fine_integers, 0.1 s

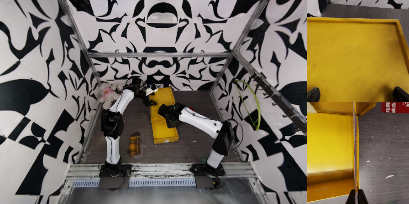R 260 -91 168, 27 -23 -94, 10 -96 26, 2. L 438 49 235, 13 -83 -55, -99 -15 0, 89. Camera -127 76 894, 63 -2 -78, -1 -100 2
25961,-9107,16752,28610,2020,3803,218,43768,4922,23462,17596,-15180,9568,8946

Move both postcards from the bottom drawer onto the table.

25155,-11929,19738,28273,2168,3482,0,43783,5391,21829,18039,-15271,9086,8960
